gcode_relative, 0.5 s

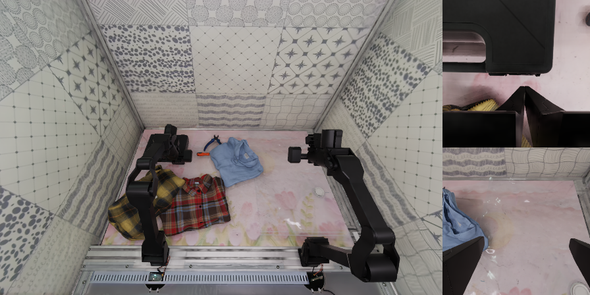R 351 -295 269, 73 2 -68, 1 -100 -2, 86. L 436 295 74, 25 -1 -97, -1 -100 0, 0. Camera -115 61 868, 63 0 -78, 0 -100 1

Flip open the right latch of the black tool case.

T2 G91 G1 X11.0 Y2.5 Z-15.6 A0.0 B0.0 C-1.1 S0.0
